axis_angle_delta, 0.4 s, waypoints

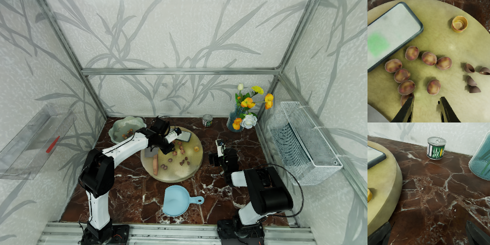R 375 -261 77, 87 12 -47, 18 -98 8, 97. L 390 6 115, 27 -41 -87, -84 -54 -1, 35. Camera -112 -62 888, 67 -1 -75, -3 -100 -2

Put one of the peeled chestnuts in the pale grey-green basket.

right position: 0.0 0.0 0.0
left position: -0.4 -0.3 -0.8; rotation: 0.23 0.68 -0.70 1.5; gripper: 3.4
